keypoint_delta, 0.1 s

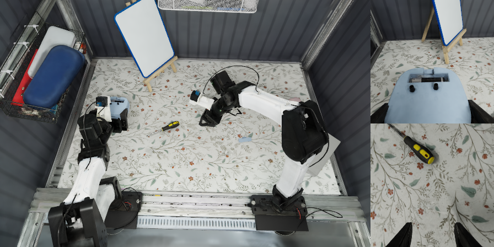R 85 790 486, -48 87 7, 39 14 91, 48. L -270 728 484, 9 31 95, 100 0 -10, 88. Camera 885, 1 86 51, 100 -1 0

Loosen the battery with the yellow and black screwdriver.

R462500514494486474458483475 L502489503465494503546493498
